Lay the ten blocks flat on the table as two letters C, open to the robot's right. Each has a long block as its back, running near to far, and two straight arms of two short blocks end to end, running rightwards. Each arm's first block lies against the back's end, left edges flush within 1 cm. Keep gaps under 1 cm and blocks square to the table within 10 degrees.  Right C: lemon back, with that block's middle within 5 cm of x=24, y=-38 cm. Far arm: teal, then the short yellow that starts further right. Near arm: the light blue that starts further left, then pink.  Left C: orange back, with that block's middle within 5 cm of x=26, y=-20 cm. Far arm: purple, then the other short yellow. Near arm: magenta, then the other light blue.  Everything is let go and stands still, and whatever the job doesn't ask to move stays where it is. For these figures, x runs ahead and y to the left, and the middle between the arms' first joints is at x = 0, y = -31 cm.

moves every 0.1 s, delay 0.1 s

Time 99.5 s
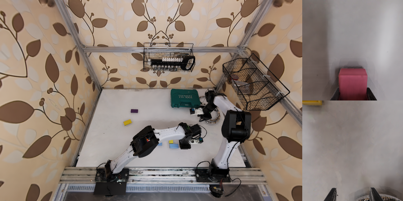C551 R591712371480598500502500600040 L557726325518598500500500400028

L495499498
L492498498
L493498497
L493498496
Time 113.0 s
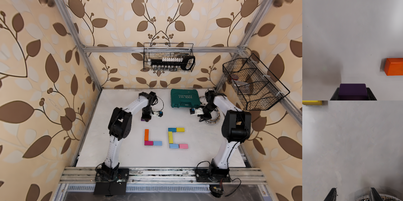C551 R591712371480598500502500600040 L492715370499600497495497400029

L521513490502496498490
L515517496503496498490
L510514499502497498490
L507516500502498499490
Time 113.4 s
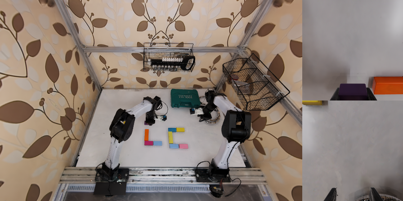C551 R591712371480598500502500600040 L497719365499600498496498400029

L507515502502498498490
L507515500
L506515498
L506513497
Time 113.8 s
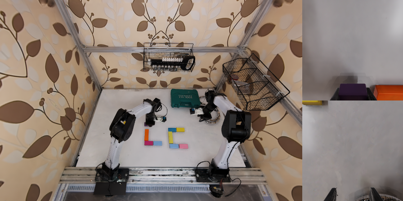C551 R591712371480598500502500600040 L497723364499600499498499400029

L506512496
L506509497
L506505496
L505502495
